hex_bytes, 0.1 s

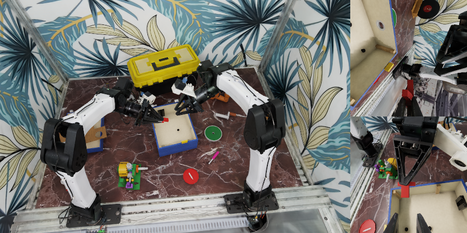R 4 664 463, -81 51 -29, -20 23 95, 25. L -70 688 439, 91 37 -16, 39 -91 13, 9. Camera 882, -1 84 55, 100 1 0

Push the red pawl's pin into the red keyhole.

800800800800800800BE77EA8067FF7F9845960FFF
